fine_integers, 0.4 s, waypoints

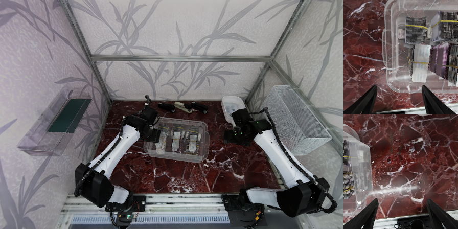R 263 -261 188, 30 -4 -95, -14 -99 0, 82. L 287 191 184, 32 -3 -95, -14 -99 -2, 79. Camera -120 76 883, 63 -1 -77, -1 -100 1
26294,-26104,18762,30751,-2164,4744,8175,28699,19082,18439,30881,-2302,5156,7926

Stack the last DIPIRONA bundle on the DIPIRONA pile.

26230,-26148,18724,30812,-2158,4609,8196,27200,24852,18801,30485,-2759,5513,8030
